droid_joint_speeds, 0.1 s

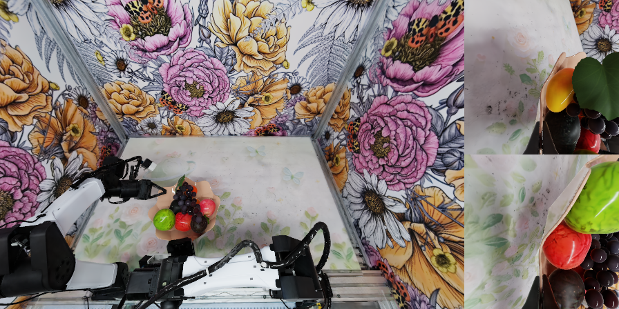R joints 91 109 91 -63 47 -12, 107 84 160, 72 12 -68, 67 13 73, 3. L joints 7 84 57 -51 56 15, 288 200 161, 21 -81 -55, -36 -59 73, 3. Camera -63 -62 797, 64 -1 -76, -1 -100 0

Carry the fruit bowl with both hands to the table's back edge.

[0.00, 0.02, 0.02, -0.01, 0.00, 0.00, 1.00, 0.00, 0.00, -0.02, 0.02, 0.00, 0.00, 1.00]
